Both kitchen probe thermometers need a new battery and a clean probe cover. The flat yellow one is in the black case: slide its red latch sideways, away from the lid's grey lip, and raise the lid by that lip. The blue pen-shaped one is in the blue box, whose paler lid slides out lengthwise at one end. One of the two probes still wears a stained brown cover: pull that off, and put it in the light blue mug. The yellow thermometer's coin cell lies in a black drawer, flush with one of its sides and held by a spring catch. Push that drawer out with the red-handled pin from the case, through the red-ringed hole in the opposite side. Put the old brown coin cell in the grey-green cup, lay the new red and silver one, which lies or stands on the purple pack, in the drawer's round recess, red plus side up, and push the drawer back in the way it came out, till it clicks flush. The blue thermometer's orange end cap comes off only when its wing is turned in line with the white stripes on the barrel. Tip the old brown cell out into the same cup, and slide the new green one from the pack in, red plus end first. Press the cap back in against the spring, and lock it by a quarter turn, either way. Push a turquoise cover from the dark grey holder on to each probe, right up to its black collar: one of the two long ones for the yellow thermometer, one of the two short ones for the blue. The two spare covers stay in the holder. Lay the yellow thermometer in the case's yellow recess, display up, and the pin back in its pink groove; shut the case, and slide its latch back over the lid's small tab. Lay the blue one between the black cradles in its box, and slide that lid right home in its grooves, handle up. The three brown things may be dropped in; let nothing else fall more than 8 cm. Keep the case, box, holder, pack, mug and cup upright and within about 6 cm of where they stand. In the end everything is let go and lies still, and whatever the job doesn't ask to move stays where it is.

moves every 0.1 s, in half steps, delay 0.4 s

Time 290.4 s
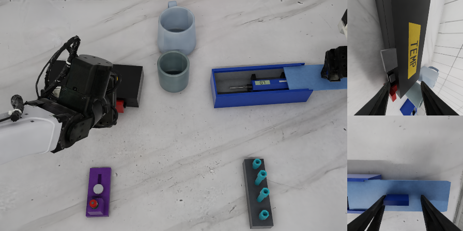C562 R595664364495595530600504505068 L467666350502573569507432573061

R504502498
R504502498
R504502498
R504502498
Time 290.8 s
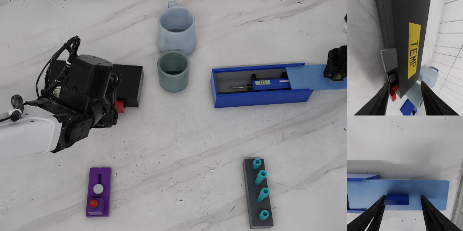C562 R596663364495595530600503505068 L467666350502573569507432573061

R504502498
R504502498
R504502498
R504502498
R504502498
R504502498
R504502498
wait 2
R494494496 L482504495
R483488493497502499500 L464506490
R480466490 L445512491
R472442491497500504500 L427516491
R471418496 L423508501
R468400502505498506500 L434500510506500504500
R464418504509496509500 L452494521506500504500
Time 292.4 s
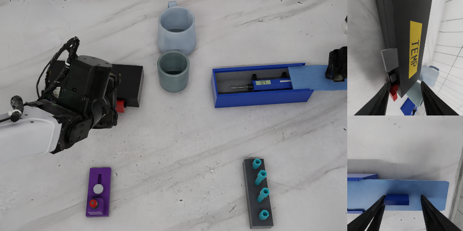C562 R597663363498596529600501504068 L467667349504573568507432573061

R462442500508494512500 L463496524504500505500
R460456499508494512500 L472498516
R460456504511494513500 L477500511
R460456508512494512500 L478502504499498507500
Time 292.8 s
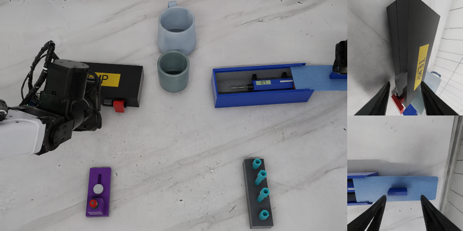C562 R599656363502596526600497502068 L458670350505574567505433574061

R460454510512494512500 L478504500499498507500
R460454510512494512500 L476482500496496506500
R465458510512494512500 L476458500495496507500
R471466509511496510500 L476436509495496507500
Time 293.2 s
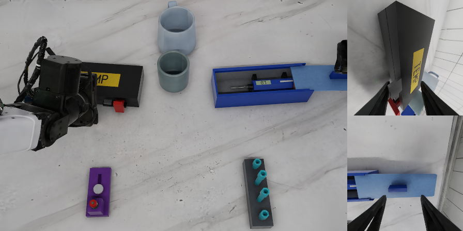C562 R599655361502597524600497502068 L457669352506573568506432573061

R483484506506498508500 L474418515495496507500
R491500504 L475410527496496506500
R496508502 L477408540498496505500
R499508503 L477418549498496505500
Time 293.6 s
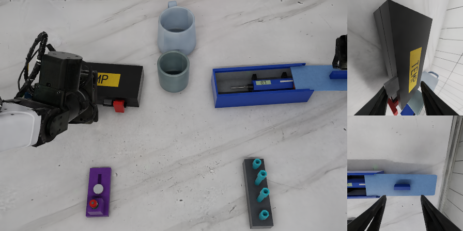C562 R596651362500596528600499504068 L457668353506574567507433574061

R501508502 L478436551495496507500
R503508501 L477466549488496508500
R503508501 L477488544485496510500
R503508501 L476498543484498508500
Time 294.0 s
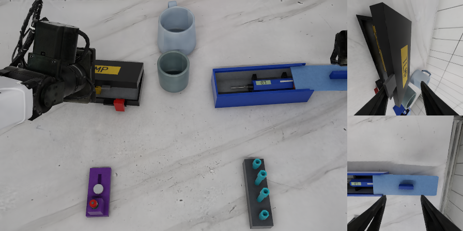C562 R594649363497595530600502504068 L458654359506575566506434575061

R503508501 L475502545482498509500
R503508501 L476506547482498509500
R503506501 L476510547482498509500
R503506501 L474516543482496509500
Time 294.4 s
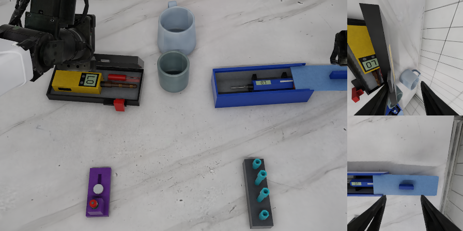C562 R594649363497595530600502504068 L459646368506575566506434575061

R503506501 L474518543480496510500
R503506501 L474522543480496510500
R503506501 L473522540482498509500
L468524522484498508500
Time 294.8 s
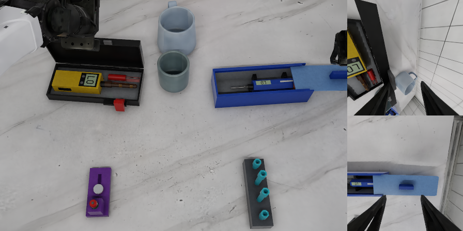C562 R594649363497595530600502504068 L460644379506578562507438578061

L466524503486496509500
L465520492488496508500
L464518490491496509500
L465516492491496509500
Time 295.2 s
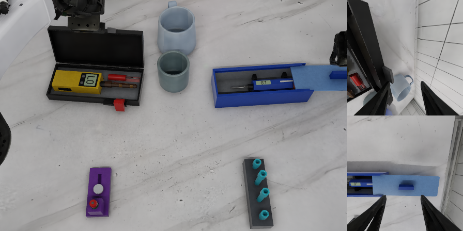C562 R594650363497595529600502504068 L462644390505581559507441580061

L464506489491496509500
L464498486491496509500
L464494486493496508500
L464494486493496508500
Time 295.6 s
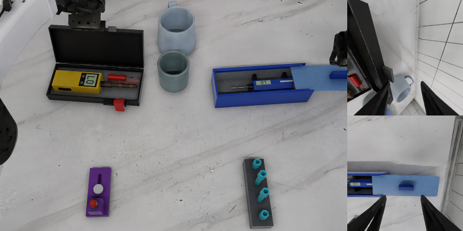C562 R594650363497595530600502504068 L462644390506582557507443582061

L464492486493496508500
L465484488495496507500
L466482490495496507500
L465488488495496507500
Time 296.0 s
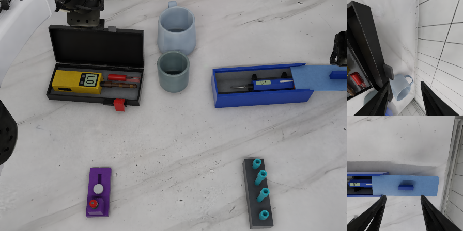C562 R594650363497595530600502504068 L462643390505582557507443582061

L466496490495496507500
L466506490495496507500
L467506491495496507500
L467506491495496507500
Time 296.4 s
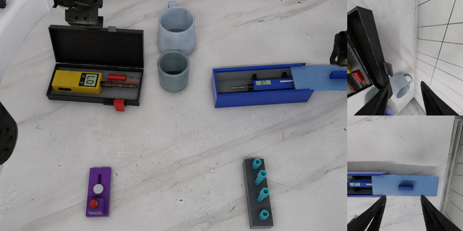C562 R594650363497595530600502504068 L462640389505583556507443582061

L467506491495496507500
L467506491495496507500
L470504492495496507500
L479502492496496506500
L488500494
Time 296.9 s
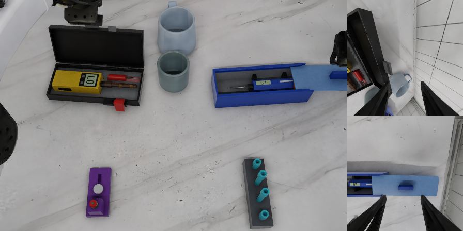C562 R594650363497595530600502504068 L461639389505582556507443582061

L496498497
L499496498
L500496500
L502496499
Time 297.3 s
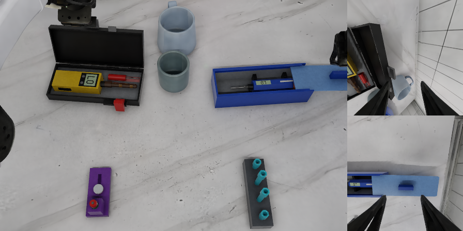C562 R594650363497595530600502504068 L458640389503584554507446584061

L502496499
L504496498
L502496499
L502496499
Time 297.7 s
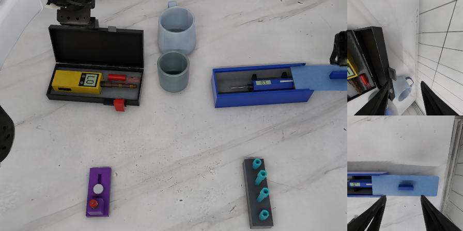C562 R594650363497595530600502504068 L457640388501584554507446584061

L500494500
L502494499
L501494502
L501492502
L501492502
L501492502
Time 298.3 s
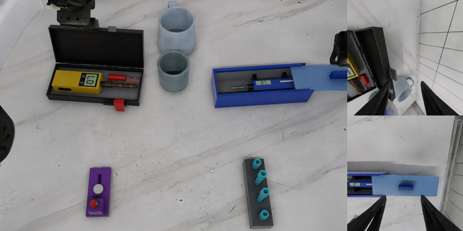C562 R594650363497595530600502504068 L457641388501584554508446584061

L501492502
L501494502
L501496502
hold
hold
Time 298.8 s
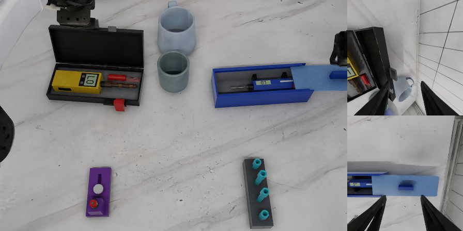C562 R594650363497595530600502504068 L457641388501584554508446584061

L500496478504500498500
L498492454
L495494429
L497484428505500497500
L499492434
L499520438488500499500
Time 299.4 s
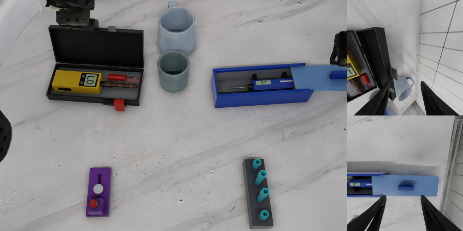C562 R594650363497595530600502504068 L457641388501584554507446584061

L497546439471500500500
L500550458471500500500
L497566457458500500500
L496578460451500499500
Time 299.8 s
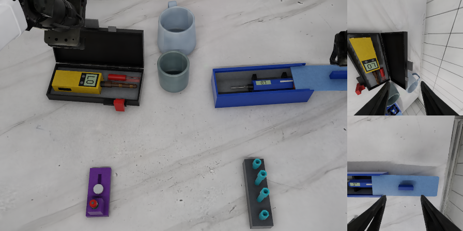C562 R594650363497595530600502504068 L454638372501584554508446584061

L495590462442500499500
L491604458436500500500
L489592459445498502500
L487582455448498503500
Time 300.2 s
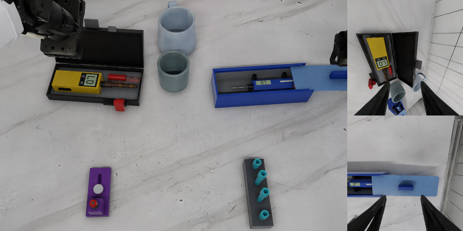C562 R594650363497595530600502504068 L454640367501588548509453588061

L490572456452500501500
L491568462453500500500
L489566463458500500500
L489564463461500501500
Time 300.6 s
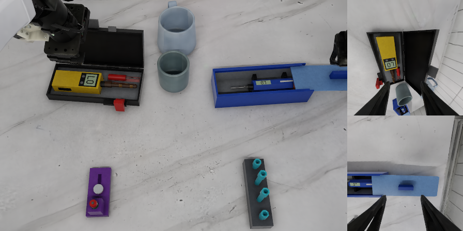C562 R594650363497595530600502504068 L453647365501596527510473596061

L491558467465500501500
L492556470467500500500
L492560470467500500500
L491560471467500500500
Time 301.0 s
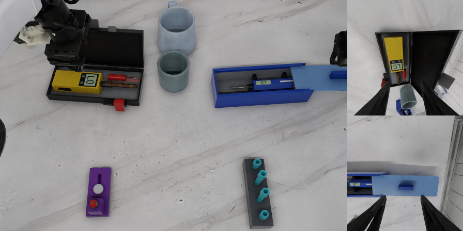C562 R594650363497595530600502504068 L453650363501599516509484598061

L492554475471500500500
L494546478478500500500
L494540478480500501500
L495538480480500501500
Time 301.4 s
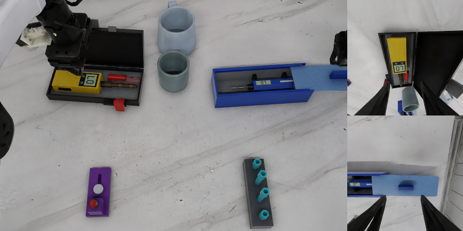C562 R594650363497595530600502504068 L453653362500600509509491599061

L495538480480500501500
L495540480482500500500
L494542478480500501500
L494544478480500501500
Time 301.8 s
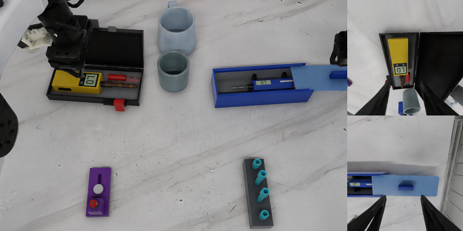C562 R594650363497595530600502504068 L452654362500600506510494599061

L495540480483500502500
L498526486489500501500
L500506491
L499500494
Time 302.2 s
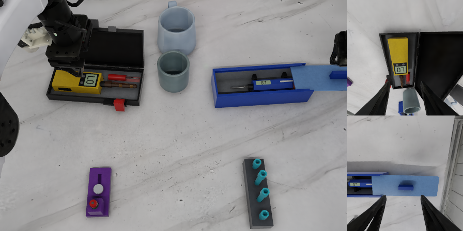C562 R594650363497595530600502504068 L452655362500600504510496599061

L500498496
L499496498
L500494500
L500494500
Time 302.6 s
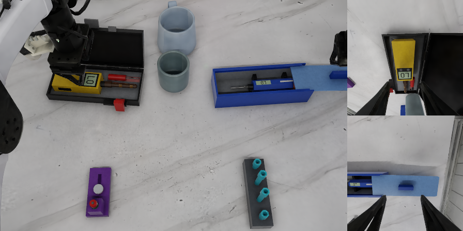C562 R594650363497595530600502504068 L452659360500600498510502600061

L501494502
L500492504
L500492504
L500492504
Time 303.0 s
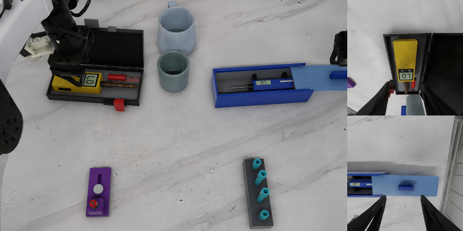C562 R594650363497595530600502504068 L452660359500600497510503599061

L500492504
L502492504
L500492504
L502492504
L500492504
L500492504
L500492504
L504512509504498489500
L506528513504498480500
L505532511501498479500
L503540507499498485500
L504540505500500491500
L507540497497502495500
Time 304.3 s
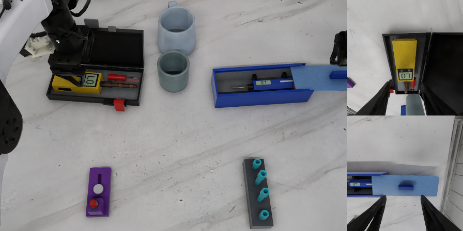C562 R594650363497595530600502504068 L452660360502600498510502600061

L507536497
L504528500
L503530496
L502530495
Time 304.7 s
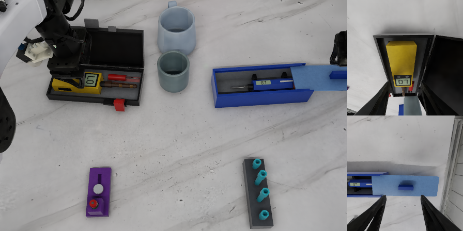C562 R594650363497595530600502504068 L451664361508600499508501600061

L502524495
L502516495
L502510495497500499500
L501508493
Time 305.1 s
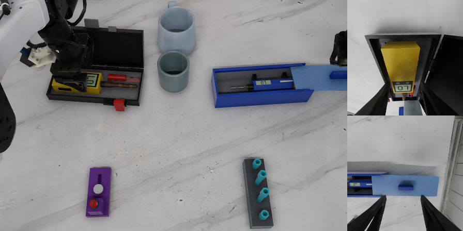C562 R594650363497595530600502504068 L451668361509600499508500600061

L501508493
L503508492495500498495
L501508493496500500495
L501508493496500500490
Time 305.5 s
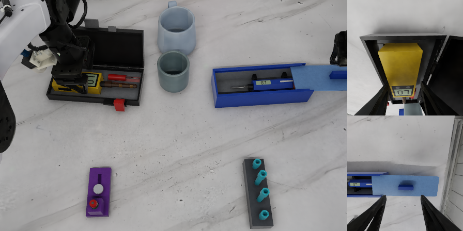C562 R594650363497595530600502504068 L451669361509600499508500600061

L499508494496500500490
L500508496497500499490
L499508498498500501490
L500508500500500500490
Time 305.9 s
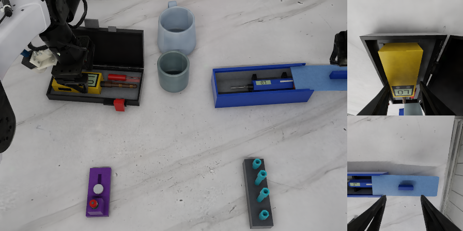C562 R594650363497595530600502504068 L452669361509600499508500600055

L501508502500500500490
L501506502500500500495
L500506500500500500495
L500506500500500500495
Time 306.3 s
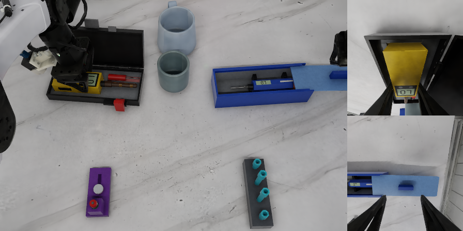C562 R594650363497595530600502504068 L451669360509600497508502600044

L500506500498500501505
L499506498
L499506498
L499502498
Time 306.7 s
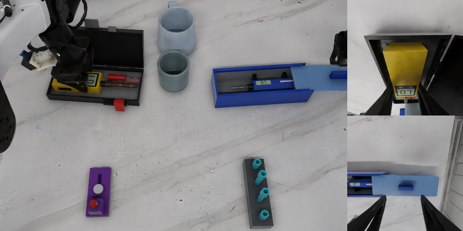C562 R594650363497595530600502504068 L451669360509600497508502600044

L500496500
L500496500
hold
L501496502
L501496502
L501496502
L501496502
hold
L501496502
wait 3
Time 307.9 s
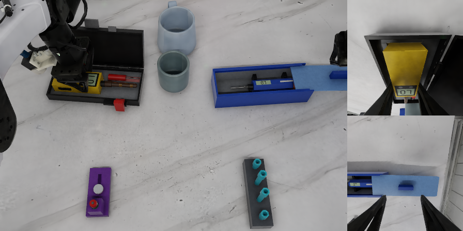C562 R594650363497595530600502504068 L452669360509600497508502600044

R469494495508492503500 L501482502505500497500
R438490492518486505500 L502466504508500498500
R435488489518484505500 L502464504508500498500
R422468491523480507495 L500450504510500497500
R420456496530480508495 L499436503510500497500
R413462486529480510500 L501424502511500499500
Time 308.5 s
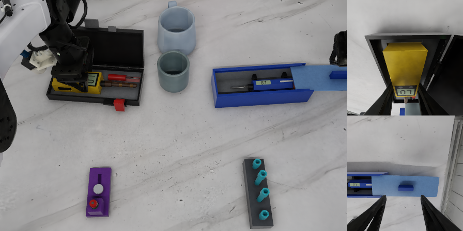C562 R593651362497595530600502505068 L452669360509600497508503600044

R406466481529478510494 L499412503511500499500
R405466486530478512495 L501406502511500499500
R409468486530478512500 L500406500510500497500
R407466487530478512500 L500428496508500498500
